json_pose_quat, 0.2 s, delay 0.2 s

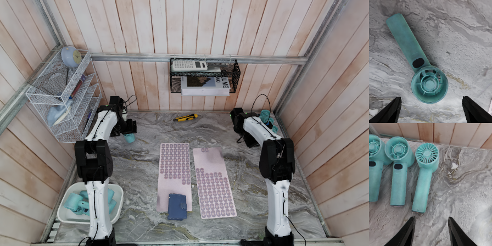R 472 -357 79, 12 -66 -75, -98 -17 0, 49. L 527 314 80, 28 -7 -96, 11 -99 11, 80. Camera -93 48 896, 64 -3 -76, -2 -100 3
{"right": {"position": [0.472, -0.357, 0.079], "rotation": [0.229, 0.716, -0.600, 0.273], "gripper": 0.049}, "left": {"position": [0.527, 0.314, 0.080], "rotation": [0.045, 0.987, 0.060, 0.141], "gripper": 0.080}}

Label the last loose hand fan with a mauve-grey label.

{"right": {"position": [0.449, -0.284, 0.092], "rotation": [0.172, 0.799, -0.522, 0.243], "gripper": 0.050}}
